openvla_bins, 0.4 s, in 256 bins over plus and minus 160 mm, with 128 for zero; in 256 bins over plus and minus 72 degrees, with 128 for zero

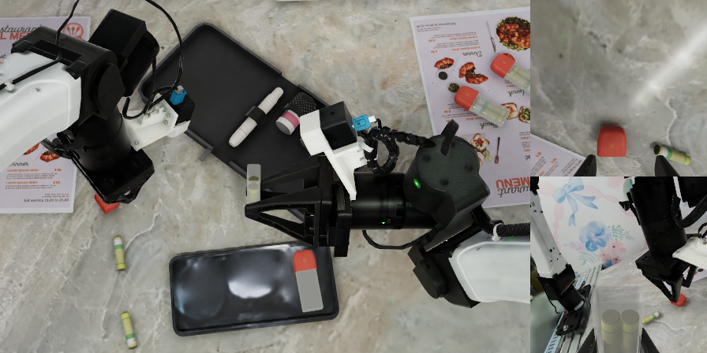R -6 25 709, -100 0 0, 0 -67 74, 25. L -180 7 845, -1 44 90, 63 70 -33, 41. Camera 850, 0 -36 -93

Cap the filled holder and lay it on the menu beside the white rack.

128 128 127 128 128 128 0 128 127 128 128 128 128 116
